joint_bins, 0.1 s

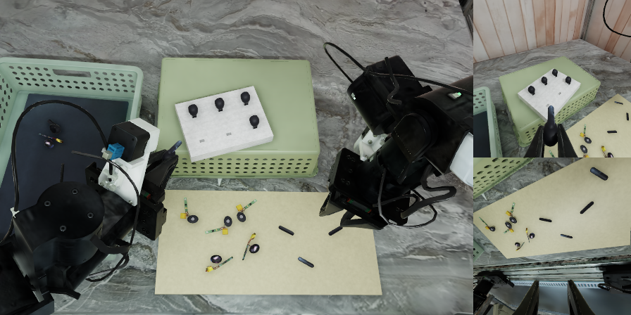R joints 24 80 64 -73 -17 47, 192 -166 145, -11 29 -95, -40 -89 -23, 30. L joints -53 58 25 15 -18 -9, 248 66 196, 79 -53 -30, -54 -84 4, 14. Camera 4 9 712, 43 -6 -90, -3 -100 6

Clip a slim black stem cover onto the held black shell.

128 126 126 127 131 117 81 138 123 129 118 132 128 0
